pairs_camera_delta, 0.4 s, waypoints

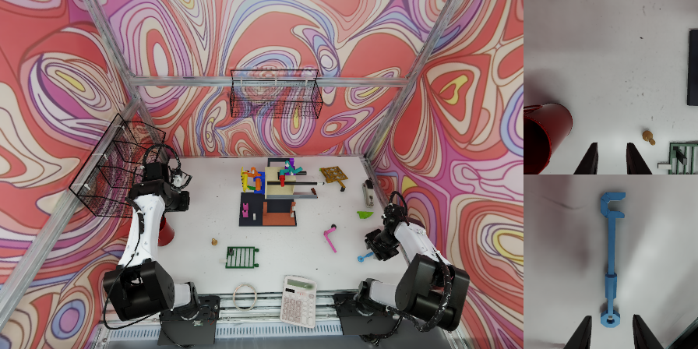R 435 304 840, 2 62 78, 40 71 -58, 33. L -296 112 801, 3 27 96, 100 -4 -2, 22. Camera 890, 1 -64 -77

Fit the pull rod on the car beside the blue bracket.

R: position x=+1 y=+23 z=+31 rotation rx=-1.4 ry=-1.7 rz=+2.2 grip=+1 | L: position x=+0 y=+0 z=+0 grip=+1
